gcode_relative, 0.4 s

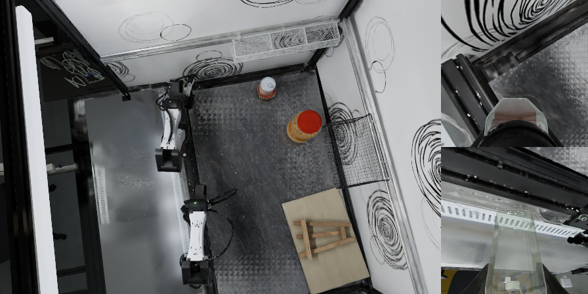R -22 -85 110, -39 -16 -91, 32 -95 3, 44. L 73 484 92, 29 38 -88, 85 -53 5, 44. Camera 139 -16 1537, 3 15 -99, 98 -18 0

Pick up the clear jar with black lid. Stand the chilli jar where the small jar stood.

T1 G91 G1 X24.0 Y7.6 Z4.5 A-0.3 B-0.2 C-8.4 S0.0
T2 G91 G1 X45.7 Y-4.4 Z3.6 A0.9 B-0.3 C-3.5 S0.0
